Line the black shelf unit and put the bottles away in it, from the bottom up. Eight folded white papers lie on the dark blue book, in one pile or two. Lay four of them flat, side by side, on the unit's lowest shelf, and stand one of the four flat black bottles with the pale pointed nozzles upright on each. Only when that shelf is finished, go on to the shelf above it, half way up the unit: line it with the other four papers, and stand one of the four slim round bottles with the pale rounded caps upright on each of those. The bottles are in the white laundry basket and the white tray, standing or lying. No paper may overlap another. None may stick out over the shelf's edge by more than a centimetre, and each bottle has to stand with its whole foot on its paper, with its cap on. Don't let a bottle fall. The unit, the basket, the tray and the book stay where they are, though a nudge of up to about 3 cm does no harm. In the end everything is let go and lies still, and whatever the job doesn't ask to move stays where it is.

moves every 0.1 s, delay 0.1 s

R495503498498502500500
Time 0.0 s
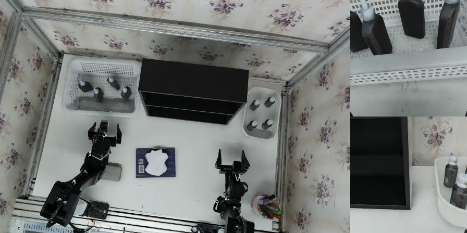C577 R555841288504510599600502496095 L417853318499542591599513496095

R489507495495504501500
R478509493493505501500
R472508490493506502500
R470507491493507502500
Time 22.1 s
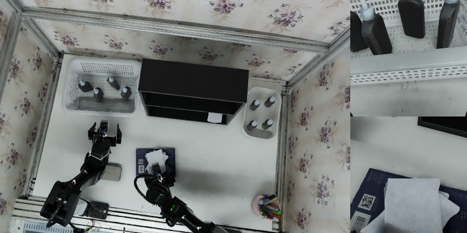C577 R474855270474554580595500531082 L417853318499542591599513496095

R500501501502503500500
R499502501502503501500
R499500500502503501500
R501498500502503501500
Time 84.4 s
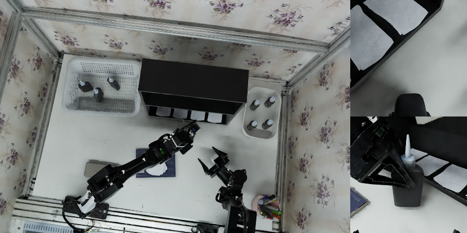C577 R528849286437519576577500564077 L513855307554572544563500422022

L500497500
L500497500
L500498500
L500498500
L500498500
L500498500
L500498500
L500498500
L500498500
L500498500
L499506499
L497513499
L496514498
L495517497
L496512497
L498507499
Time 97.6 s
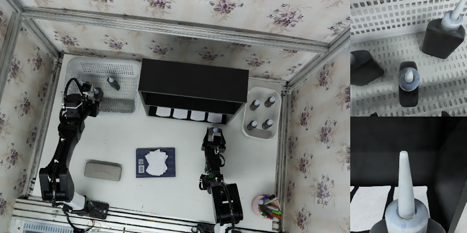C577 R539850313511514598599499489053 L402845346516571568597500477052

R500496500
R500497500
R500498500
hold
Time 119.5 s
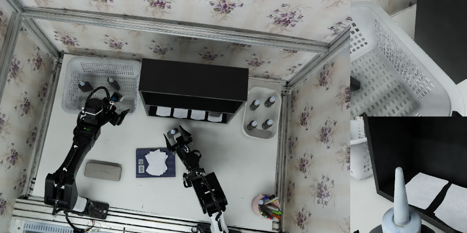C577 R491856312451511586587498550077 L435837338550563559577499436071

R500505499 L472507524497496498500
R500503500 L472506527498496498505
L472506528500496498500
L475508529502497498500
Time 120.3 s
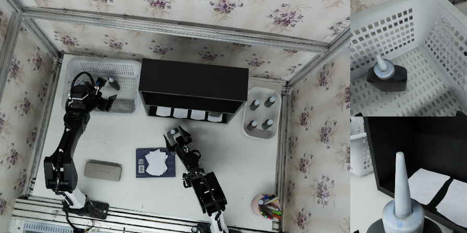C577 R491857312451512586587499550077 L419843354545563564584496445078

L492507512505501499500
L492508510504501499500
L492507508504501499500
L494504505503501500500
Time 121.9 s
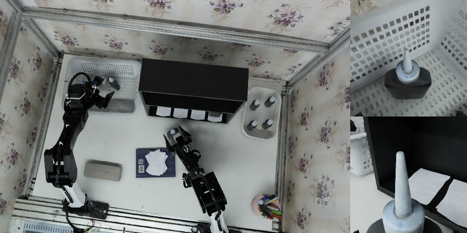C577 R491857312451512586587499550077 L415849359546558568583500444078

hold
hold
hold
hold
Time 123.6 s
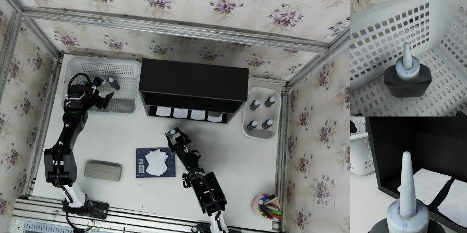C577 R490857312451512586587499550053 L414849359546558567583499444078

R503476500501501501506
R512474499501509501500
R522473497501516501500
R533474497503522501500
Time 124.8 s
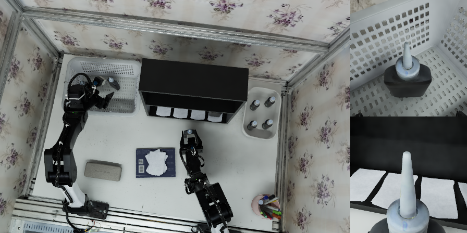C577 R511852311492517598600496508053 L414849359546558567583499444078

R524481506506515504500
R518481507506513503500
R512481510506510503500
R508482511507506503500
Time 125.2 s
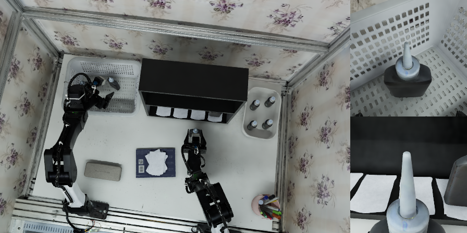C577 R517852312505517598600496495053 L414849359546558567583499444078

R506485511506504503500
R505489511505503503500
R504492512504502503500
R503494509504502502500
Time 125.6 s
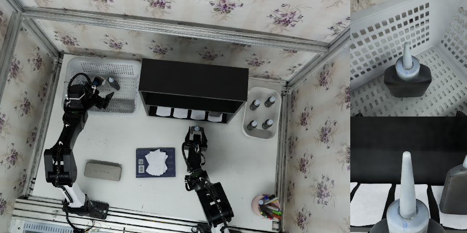C577 R519850315508515599600497492053 L414849359546558567583499444078

R502494506504501502500
R501493504504501502500
R501491504504501502500
R501490504504501502500
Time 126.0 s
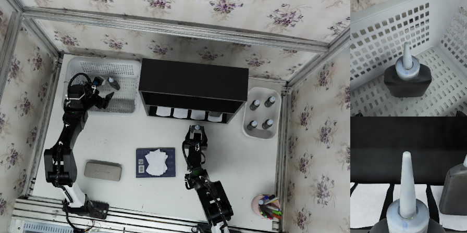C577 R519851316509516598600497492053 L414849359546558567583499444078

R501490504504501502500
R501491503504501502500
R501493502504501502500
R501494501503501502500
R500495501
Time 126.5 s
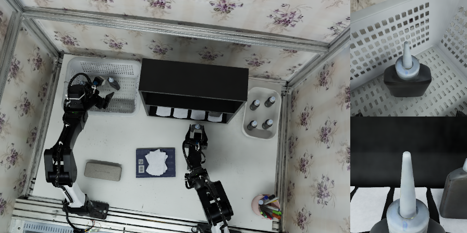C577 R519849317509514599600498491053 L414849359546558567583499444078

R500496501
R500497500
hold
hold
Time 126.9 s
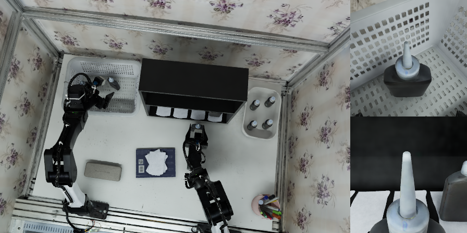C577 R519848317510512599600500490053 L414849359546558567583499444078

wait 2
R500501506
R501501512499499499500
R501502521
R503505527498498499500
R502509530496498498500
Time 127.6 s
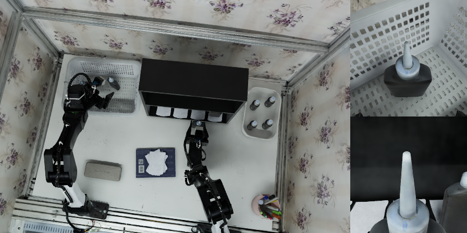C577 R520846322511509599599501488053 L414849359546558567583499444078

R500512528495497498500
R497512520494497497500
R496513516494496497500
R497513514494497497500
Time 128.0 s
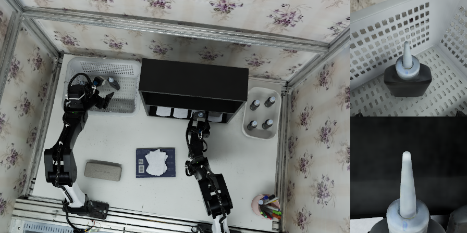C577 R522845330513508599599502487053 L414849359546558567583499444078

R497513515495497497500
R498512513495497497500
R498512510495497497500
R497513508495497497500
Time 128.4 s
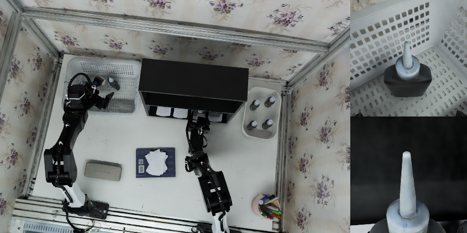C577 R522846334512509599599502487053 L414849359546558567583499444078

R496515507495497498500
R496517507495497498500
R497516505496497497500
R497513503496497498500
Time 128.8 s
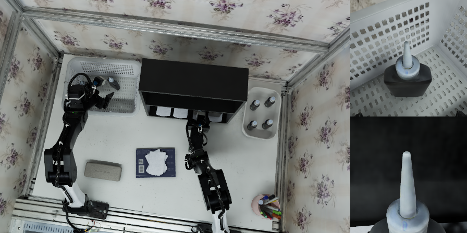C577 R522848336512510599599502488053 L414849359546558567583499444078

R497509502497497498500
R496506502497497498500
R496506501497497498500
R496505501497497498500
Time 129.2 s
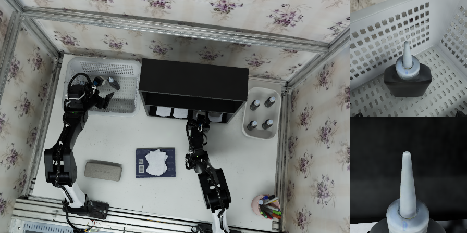C577 R522849337512511599599501488053 L414849359546558567583499444078

R497506501498498498500
R498505501498498498500
R499503501
R500502500
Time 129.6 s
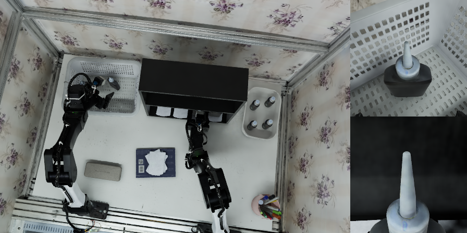C577 R521850337510512599600500490053 L414849359546558567583499444078

hold
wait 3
R500501500501501501500
R501503500
R501504500
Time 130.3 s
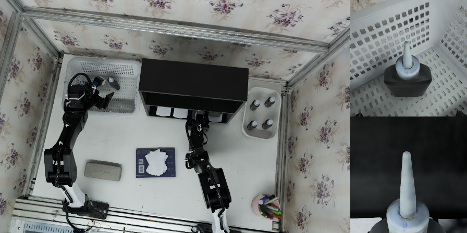C577 R521851337509513599600499491053 L414849359546558567583499444078

R501503500
hold
hold
R500499500501501501518
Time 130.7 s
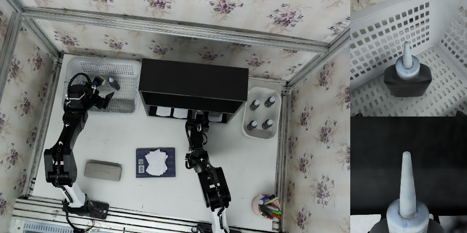C577 R521853337509514599600499491053 L414849359546558567583499444078

R500499500501501501518
R501500500500501500512
R501505498
R501507498
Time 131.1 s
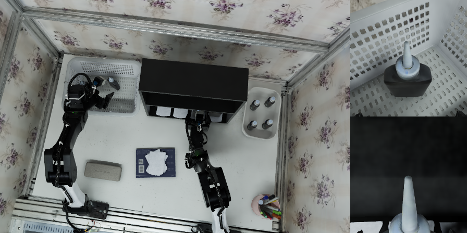C577 R521850338509511599600500491070 L414849359546558567583499444078

R501507498
R502507498
R502507498
R499502491499500500500 L506498507500500501500
R497497484500500500500 L512497513501499501500
R495492478 L513503518
R492479476505500502500 L515511521
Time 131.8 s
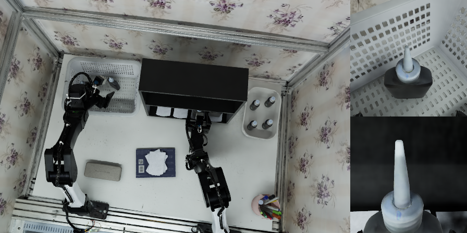C577 R522855335511515598599498490070 L416849360545558567583500444078

R490468473507499502500 L511520522
R491465470508500503500 L508522523500498499500
R497472466503500503500 L507514522
R501478463498500502500 L507505522503498499500
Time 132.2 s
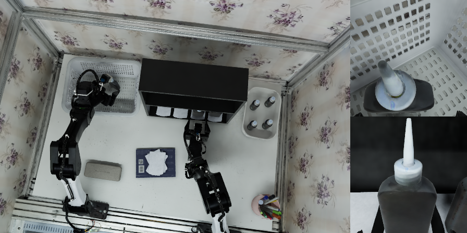C577 R521854325510517598599497490070 L420858364545561565583498444078

R511477463495500502500 L506497518505499499500
R517476466494501503500 L504493514505499499500
R521478467494501503500 L501494511504499499500
R521484467493500503500 L500495509503499499500
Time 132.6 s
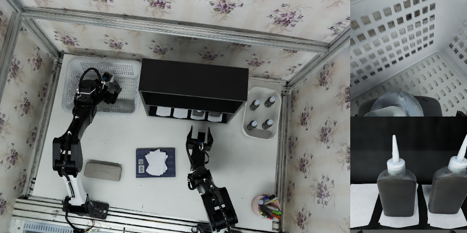C577 R524847314511520597599498489070 L421859367545560566583499445078

R522489466492499502500 L500495509503499499500
R519491466491498502500 L500495509
R518490466491498502500 L500496508
R517491466491498502500 L500498505
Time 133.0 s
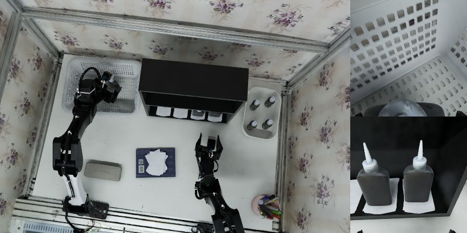C577 R533841304514526596599498486070 L421858368545559567584499445078

R517494465491498502500 L500499502
R517497465490498502500
R517498464490497502500
R516498464490497502500
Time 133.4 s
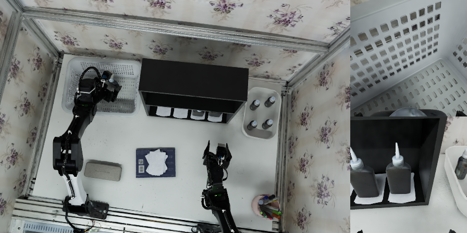C577 R541835294515530594599499484070 L421858369545558568584499445078

R515499464490497502500
R514499464490497501500
R514497467491497501500
R513496471492497500500
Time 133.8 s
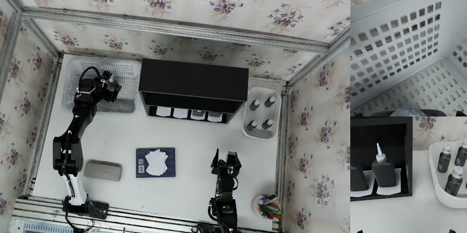C577 R550829285517534592598501481070 L421858369545558568584499445078

R507497479494496500500
R504495483495496500500
R503491486497496500500
R503487487498497500500
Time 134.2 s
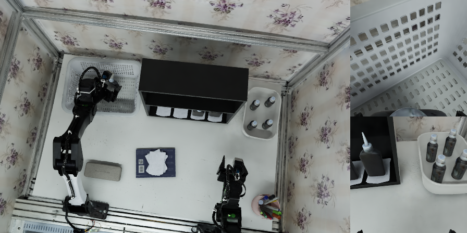C577 R555829278518540590598500480070 L421858369545558568584499445078

R503486489500497500500
R500488492500496500500
R499490493500496500500
R498489493500496500500
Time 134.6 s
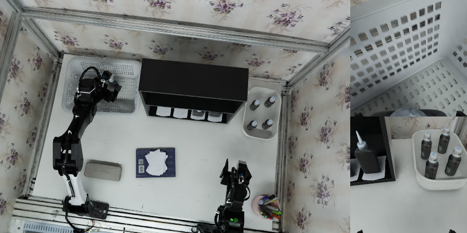C577 R558828275519542589598500479070 L421858369545558568584499445078

R498487493501496500500
R499486492501497499500
R499486493502497499500
R497488496502496499500
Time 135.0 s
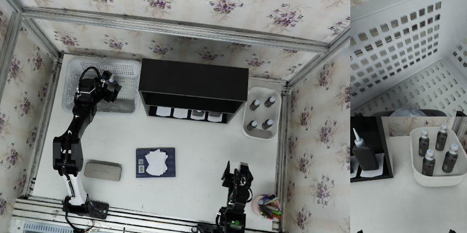C577 R559827273519544588598500479070 L421858369545558568584499445078

R496489498502496500500
R495490499502496500500
R495489500502497499500
R495488500503497499500
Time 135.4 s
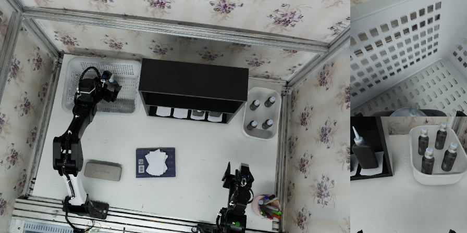C577 R560827271519545588598500479070 L421858369545558568584499445078

R496488500503497499500
R497489500503498499500
R497493500
R498498500
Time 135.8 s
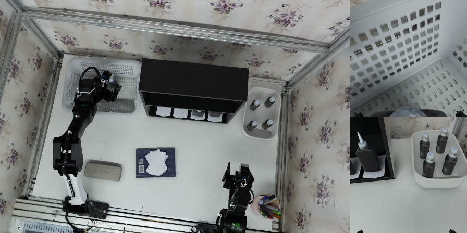C577 R559825271518542589598500480070 L421858369545558568584499445078

hold
hold
hold
hold
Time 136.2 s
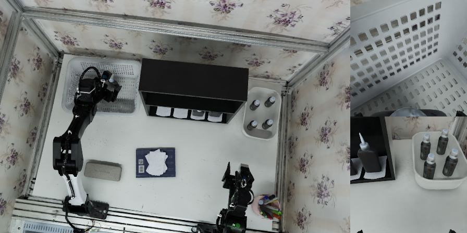C577 R559824271517542589598500481070 L421858369545558568584499445078

L500500500500500501495
L500500500500500500495
L500500500500500500491
L500501499499500500491
L500501499499500500491
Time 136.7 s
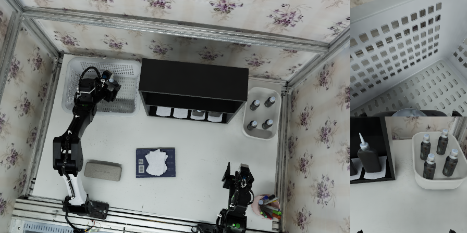C577 R559824271517542589598500481070 L421858369545558568584500445068

L500501499500500500491
L500501500500500500491
L500501500500500500491
L500500500500500500491
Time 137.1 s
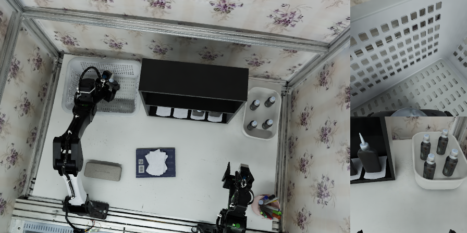C577 R559824271517542589598500481070 L421858369545558568584499446055

L501501499500500500491
L501500499500500500495
L500501499500500500495
L500489497499500500495
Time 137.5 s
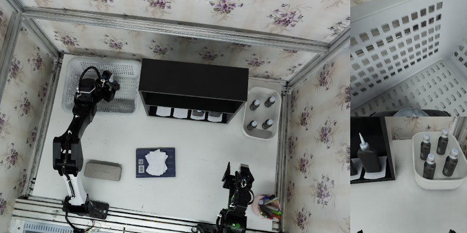C577 R559824271517542589598500481070 L421858369545558568584500446053

L500478495498500500506
L499464495
L499450494500499500500
L502444486501498500500
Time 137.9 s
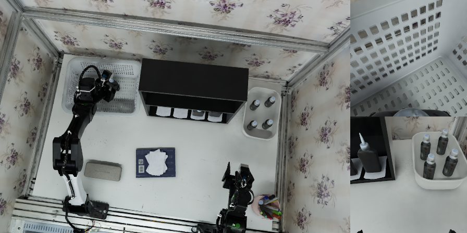C577 R559824271517542589598500481070 L421858368544561565584497446053

L505438481504496499500
L509435477507495499500
L512441472506495498500
L512450469505495498500
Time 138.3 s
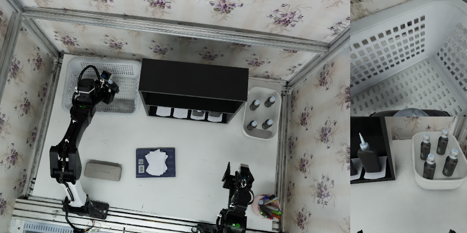C577 R559824271517542589598500481070 L423846362542563566586497448053

L510455469505494498500
L509457468505494498500
L509455468506494498500
L510455469506494498500
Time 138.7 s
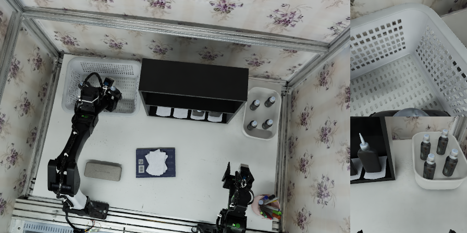C577 R559824271517542589598500481070 L428839351540563567587497451053

L510456468506493498500
L511460467506493498500
L511464466506492498500
L511468466505492499500
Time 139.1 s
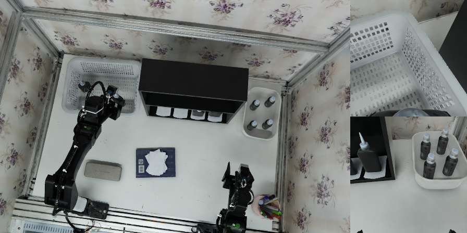C577 R559824271517542589598500481070 L433831341537562569589497454053

L511470467505492499500
L513473468506491498500
L514477468506491498500
L516481470506490498500
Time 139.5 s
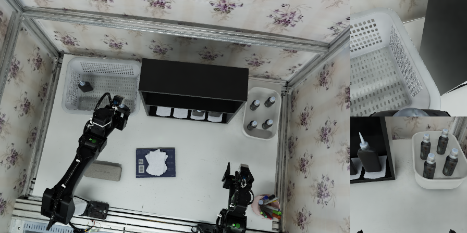C577 R559824271517542589598500481070 L440826329534562571590499457053

L517482474506489498500
L520488480505488498500
L522492484505487498500
L526493491506487497500
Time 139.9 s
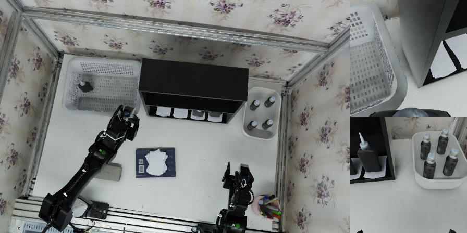C577 R559824271517542589598500481070 L451826319531562572592500461053

L529493496506487496500
L530497502506486496500
L532493505508486495500
L533490506509486494500
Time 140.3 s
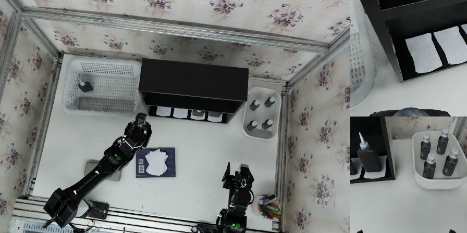C577 R559824271517542589598500481070 L462832314525564573594502466053

L533491506509486494500
L532495507508486494500
L530498507507486495500
L530500507507486496500
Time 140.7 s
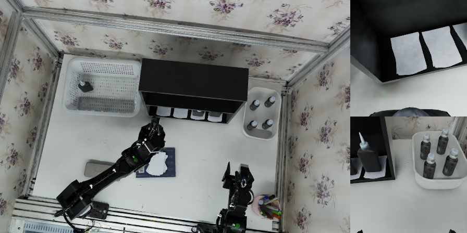C577 R559824271517542589598500481070 L475838312519564575596504473053

L530501507506487496500
L529504506506487496500
L527506505506487497500
L526507506506487497500
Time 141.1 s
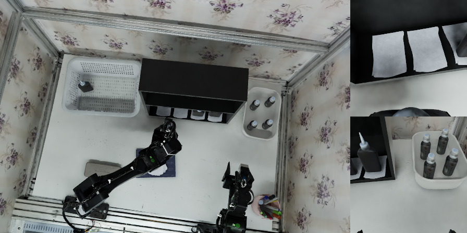C577 R559824271517542589598500481070 L487844312514563577598503480053

L525505506506488496500
L516498507506489496500
L511496507506490497500
L509495507506490497500
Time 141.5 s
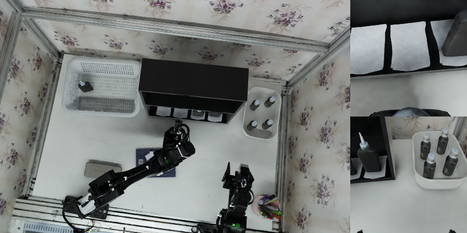C577 R559824271517542589598500481070 L497851312511562578599502485053

L508496508506491498500
L506498507505492499500
L502496506505492499500
L501494505505493499500
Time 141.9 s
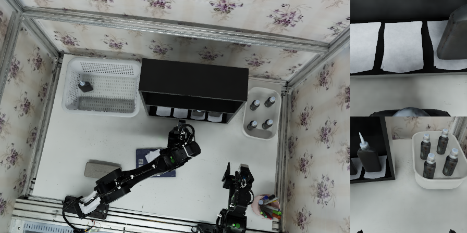C577 R559824271517542589598500481070 L501854313508561579600500490053

L500493505505493499500
L500494505505493500500
L500495505505493500500
L499496505504493500500
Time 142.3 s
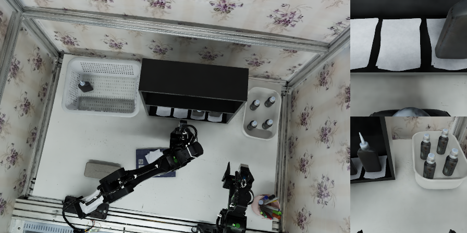C577 R559824271517542589598500481070 L503856313506561579600500493053

L498493505504494500500
L496490505505495500500
L495488505505495500500
L495487505505496501500
